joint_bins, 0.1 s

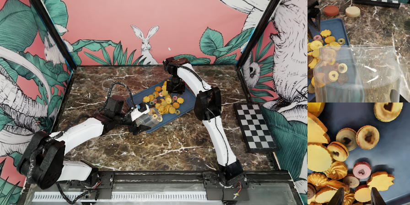R joints 24 149 143 -84 0 28, 456 -102 51, 0 0 -100, -8 -100 0, 36. L joints -27 77 37 -2 38 30, 248 55 130, 21 -82 -53, -97 -25 1, 82. Camera -139 8 871, 55 1 -83, 0 -100 -2

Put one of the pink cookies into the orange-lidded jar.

128 130 129 129 128 128 100 128 128 128 128 128 128 113
